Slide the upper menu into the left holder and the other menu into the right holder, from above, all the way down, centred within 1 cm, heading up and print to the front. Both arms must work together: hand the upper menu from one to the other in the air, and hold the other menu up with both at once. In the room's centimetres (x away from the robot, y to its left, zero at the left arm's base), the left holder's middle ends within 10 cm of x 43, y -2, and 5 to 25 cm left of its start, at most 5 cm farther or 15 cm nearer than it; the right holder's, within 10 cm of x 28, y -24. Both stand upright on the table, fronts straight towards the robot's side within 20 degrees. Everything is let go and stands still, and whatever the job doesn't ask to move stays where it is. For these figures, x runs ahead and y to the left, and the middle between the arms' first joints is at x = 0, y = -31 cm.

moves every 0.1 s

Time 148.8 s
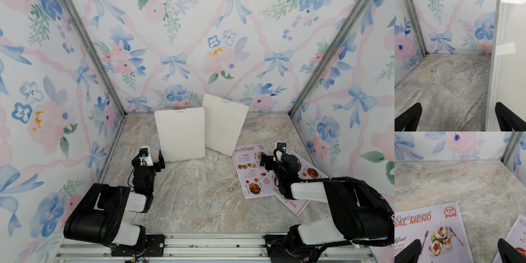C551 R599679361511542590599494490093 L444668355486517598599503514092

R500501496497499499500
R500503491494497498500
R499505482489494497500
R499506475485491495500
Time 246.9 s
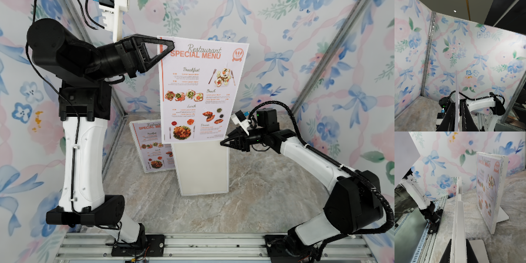C551 R524627340402517490497539592013 L489535339597485521517474405008

R496467458503483510490
R499469460502484510490
R502470463502485510490
R503473466502487509490
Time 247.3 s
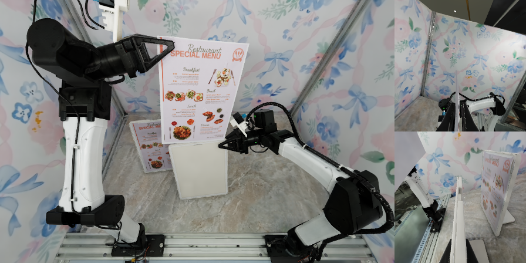C551 R522627338402517486493538592013 L489535339597485521517474405008

R503476467501487509490
R503479468501488509490
R503484469500488509490
R503488470500489508490
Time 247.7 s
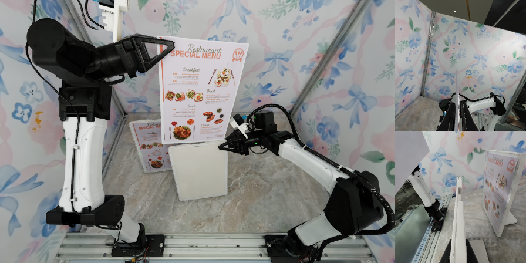C551 R522628336402515484491537593013 L489535339597485521517474405008

R503491472500489508490
R503492474500491507490
R502492476500491506490
R502494478500492505490
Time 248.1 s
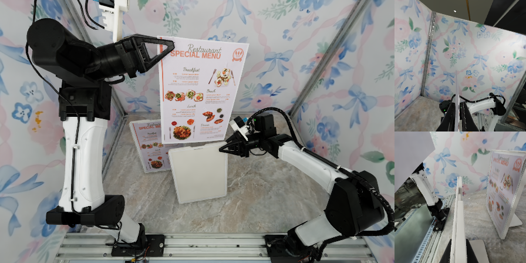C551 R522629334402512482487536592013 L489535339597485521517474405008

R502496480500493504490
R502499480499493504490
R502501481499493504490
R502500482499494503490
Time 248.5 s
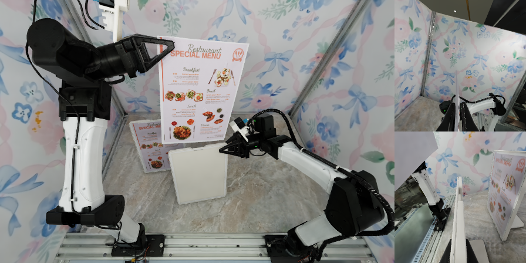C551 R522629333403511480485535593013 L489535339597485521517474405008

R502499483498495502490
R501499484498495502490
R501499484498495502540
R501499484498495502540
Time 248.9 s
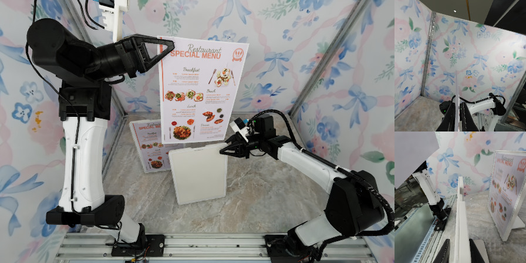C551 R522629333403510479484534592023 L489535339597485521517474405008

R501499484498496501537
R502498487499497501509
R502497492
R502498496
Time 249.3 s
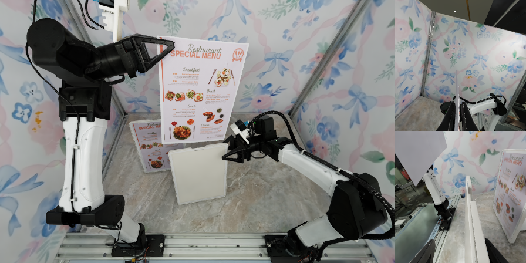C551 R523628329403508476480535591059 L489535339597485521517474405008

R501501499
R500502500
hold
hold
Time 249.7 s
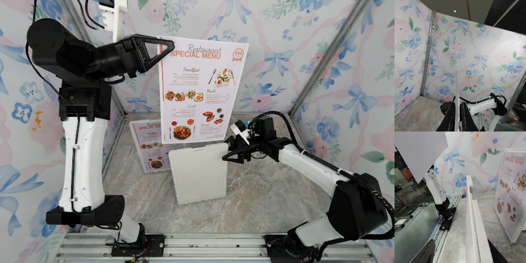C551 R523629329403508475480536591059 L489535339597485521517474405008

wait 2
R501494503 L502502505500502501492
R501488506500502500500 L504505511499503501492
R502480509500504500500 L506511514499504501492
R502472512501505500500 L508518514498504502492
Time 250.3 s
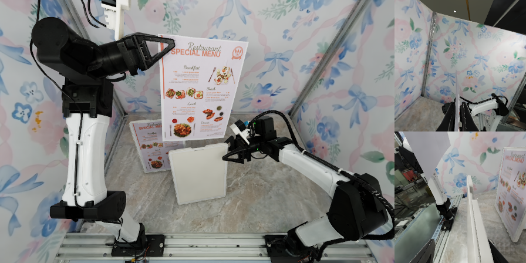C551 R523628329403508475480538590059 L489535342597485521517474405008

R502466514503505500500 L509522509499504502492
R501464515504505500500 L510524504500503502492
R502470513502504499500 L508522503502503501492
R502474512500504499500 L505513498505502501492
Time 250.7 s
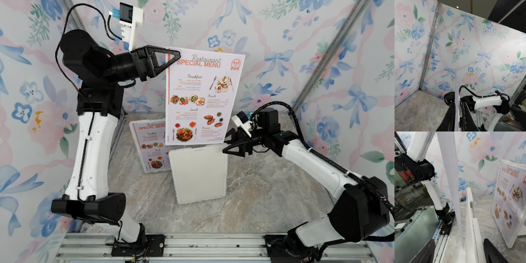C551 R522618331403508478482535592059 L491545349597488520515467407008

R502482509 L501504499508502501492
R502490508 L500501502508502501492
R502496507 L499504509507502501492
R502496507 L499509518505502501492
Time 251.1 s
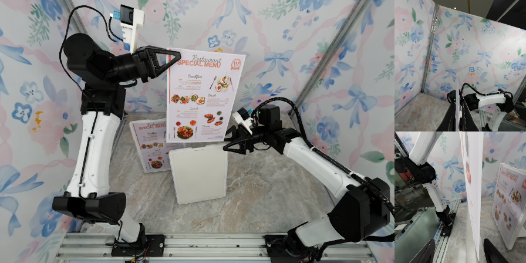C551 R522616332403508478482535592059 L491545350597487519515472405008

R502496507 L497512523503502501492
R502496507 L496511523
R502496507 L498506512
R501498505 L500501501503502501492
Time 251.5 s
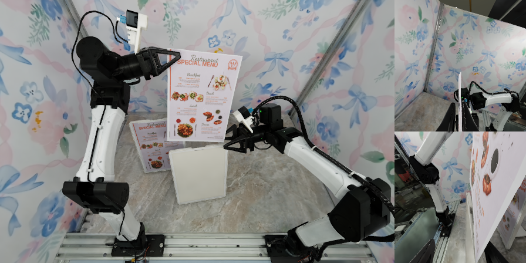C551 R523615333403509479484535592059 L490550358597487519515471406008

R500503503 L501501494503502501492
R500508500 L501504492503502501492
R500510499 L501507491502502501492
R500512498 L501509490
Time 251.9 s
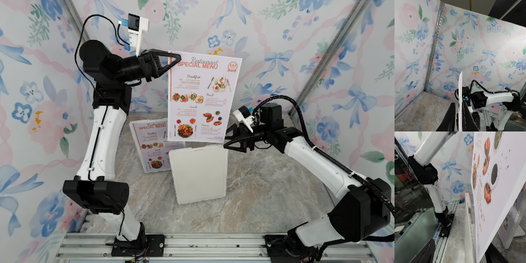C551 R523615333402509480484536592059 L490552359597487519515470406008

R500511497 L501505486503502501492
R500508497 L501501483505502501492
R501505496 L502499482505501501492
R501503495 L502499484505501501492
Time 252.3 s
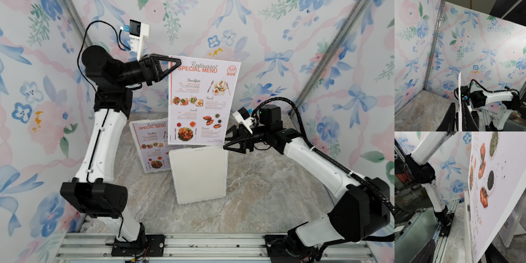C551 R523617333402509480485536592059 L490554358597487519515470406008

R501502493 L502499486505501501492
R502501491 L502500488504501501492
R502500489 L502500490504502501492
R501500489 L502499490504502501492
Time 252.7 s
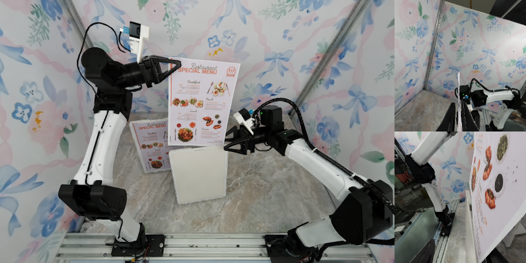C551 R523616332402509480485536592059 L490555357597487519515470406008

R501501491 L502497486504502500492
R500502494 L502498484503501500492
R499504499 L501497479503501500492
R498505502 L501494474504501499492
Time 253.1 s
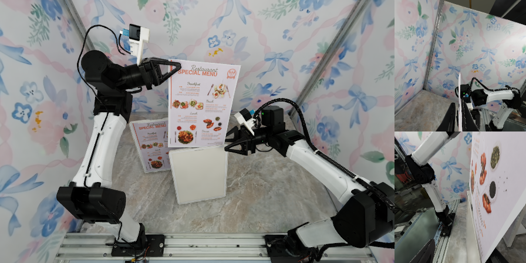C551 R524616331402509481485536592059 L490556356597487519515470406008

R497505507 L499493473504501499492
R496505512 L498493475504501498492
R496505511 L495496485501499497492
R498505507 L492500494498497497492
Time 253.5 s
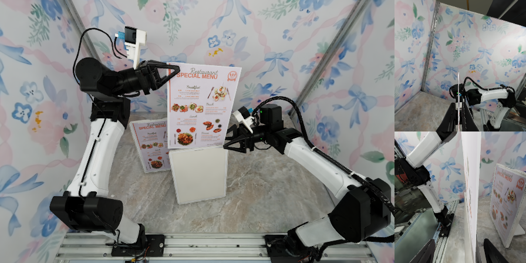C551 R523616333402509481485536592059 L490555350597485518514472405008

R499505503 L494502499497496497492
R499504502 L498502499498497497492
R499504502 L502502498
R499504502 L505501497
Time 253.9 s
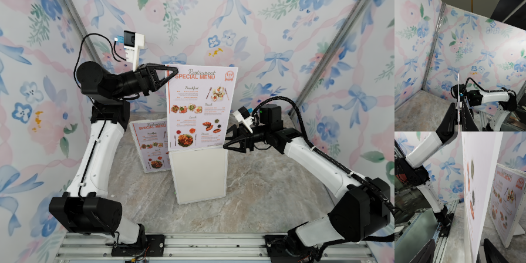C551 R523616334402509481485536592059 L488557352596484522516467407008

R499504502 L506500496501499499492
R500502501 L506501496
L504504494
L502507493501499499492
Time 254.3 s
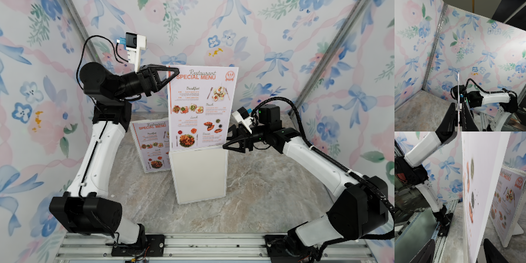C551 R523617334402509481485536592059 L489558353596483523516466407008

L499508491
L497505490502499498492
L496502490503500498492
L497499490504500498492
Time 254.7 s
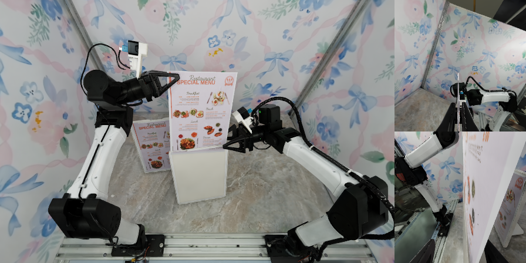C551 R523617334402509480485535592059 L488562353596483524516463408008

L496499490504499498492
L496500490503499499492
L495501489503499498492
L496500490503499499492
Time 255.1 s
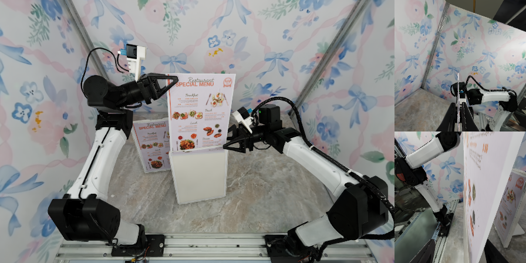C551 R523617334402509480485536592059 L487564352595482524516463408008

L497499491503499499492
L498496492
L499496492
L499496493
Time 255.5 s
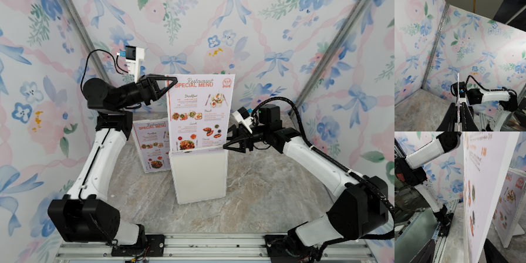C551 R523617334402509480485536592059 L487564352595481524516464408008

L499497493
L499497494
L499498496
hold
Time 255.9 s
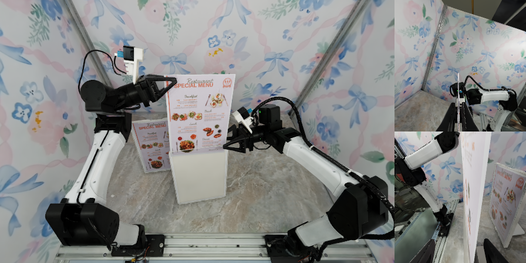C551 R523617334402509480485536592059 L487563350595481524516466407008

hold
L500501502
L500501502
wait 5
R505498501500501501500 L498507499499500499509
R511496503500502501500 L496514497499499498500
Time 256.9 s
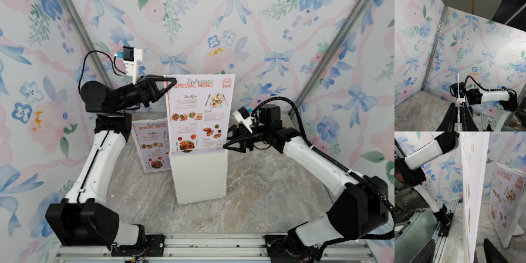C551 R524617334402509481485536592059 L486564350595480525517465408008

R517494503500504501500 L494520494499498497500
R519491502500504502500 L492519490501498496500
R520489499500504502500 L492517484504498495500
R520488496500504503500 L493518480505498495500
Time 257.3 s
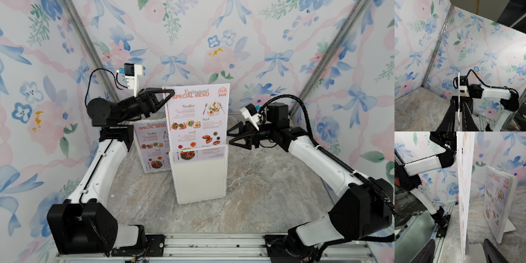C551 R529615338401508486490536593059 L484573350594479528518459410009

R519490496500504502500 L495521479506498496500
R518491496500503502500 L497521478506499497500
R511493497 L499525477507499498500
R506496495 L501529477506500499500
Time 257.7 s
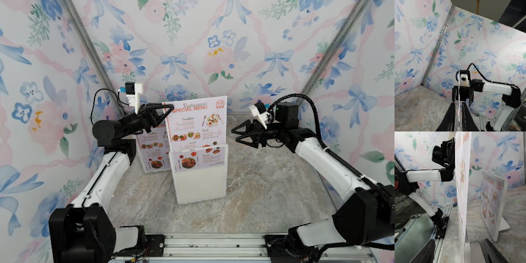C551 R535613339401506491493536593059 L483583345592475530518459411009

R501497493 L502520482506500500500
R500497493 L503519483506501503500
R500498493 L503521482505502506500
R501498493 L504527480503505512500
